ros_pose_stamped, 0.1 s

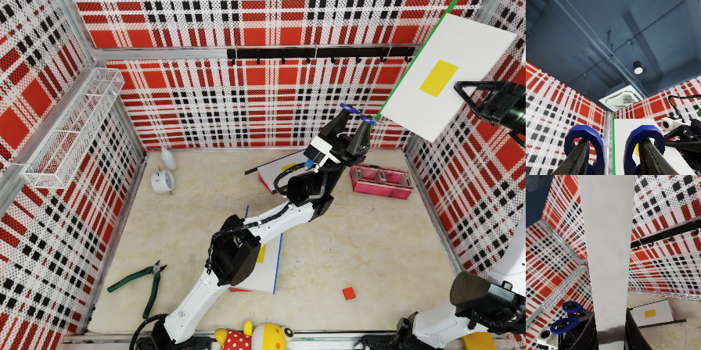R 361 -330 573, 78 63 -1, 51 -64 -58, 16. L 343 -134 522, 23 -28 93, -78 -62 1, 43. Camera -112 57 890, 63 0 -77, -1 -100 -1
right_pose: {position: {x: 0.3605, y: -0.3301, z: 0.5729}, orientation: {x: -0.711, y: -0.022, z: -0.561, w: 0.425}}
right_gripper: {position: 0.0159}
left_pose: {position: {x: 0.3431, y: -0.1338, z: 0.5222}, orientation: {x: 0.165, y: -0.076, z: 0.886, w: 0.428}}
left_gripper: {position: 0.0434}

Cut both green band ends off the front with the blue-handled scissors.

right_pose: {position: {x: 0.3603, y: -0.3282, z: 0.5722}, orientation: {x: -0.711, y: -0.024, z: -0.560, w: 0.425}}
right_gripper: {position: 0.0000}
left_pose: {position: {x: 0.3425, y: -0.1338, z: 0.5221}, orientation: {x: 0.165, y: -0.076, z: 0.884, w: 0.430}}
left_gripper: {position: 0.0288}
